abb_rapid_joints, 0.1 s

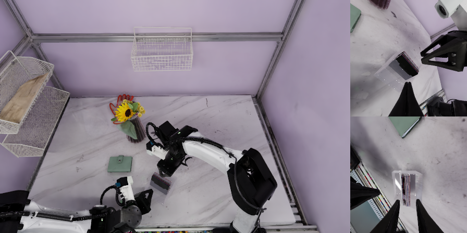R joints 41 99 75 -55 -19 -10, 227 -26 110, -10 36 -93, 79 -54 -29, 29. L joints -82 74 19 16 -43 -83, 149 30 94, 75 -48 -46, 1 -68 73, 0. Camera -115 -65 882, 63 -1 -78, -2 -100 0
T_ROB_R: MoveAbsJ [41.4,99.2,75.4,-55.5,-18.6,-10.4], vmax, fine, tool0;
T_ROB_R: g_MoveTo 29.1;
T_ROB_L: MoveAbsJ [-81.5,74.0,19.0,16.3,-42.8,-83.3], vmax, fine, tool0;
T_ROB_L: g_MoveTo 0.0;

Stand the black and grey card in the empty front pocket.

T_ROB_R: MoveAbsJ [41.9,100.0,74.2,-54.9,-19.6,-10.8], vmax, fine, tool0;
T_ROB_R: g_MoveTo 28.3;
